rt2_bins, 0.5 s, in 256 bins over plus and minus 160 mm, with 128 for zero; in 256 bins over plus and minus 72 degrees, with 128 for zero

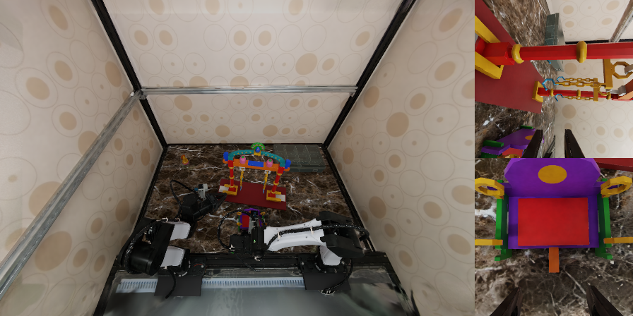R 114 -5 65, 50 -2 -86, -5 -100 -1, 57. L 275 127 132, 59 -79 -19, 5 -20 98, 18. Camera -126 71 897, 65 -2 -76, -2 -100 0

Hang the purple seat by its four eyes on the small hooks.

0 135 128 111 129 128 129 93 128 128 128 128 128 128 203
